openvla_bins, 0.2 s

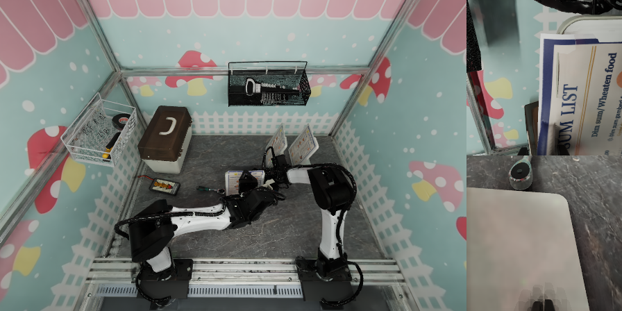R 94 155 969, -82 34 46, 3 -77 63, 0. L 51 77 773, -5 -64 77, -1 77 64, 16. Camera 881, 0 -62 -78

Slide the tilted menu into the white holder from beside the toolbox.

128 128 128 128 128 128 0 129 136 118 127 128 128 62
